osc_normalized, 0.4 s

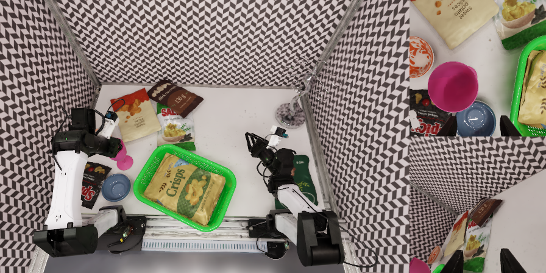R 323 -205 195, 86 51 -8, 31 -63 -71, 33. L 240 310 241, 41 -10 -90, -25 -97 -1, 41. Camera -140 -19 1000, 49 0 -87, 2 -100 1

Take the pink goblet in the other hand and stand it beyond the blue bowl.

done
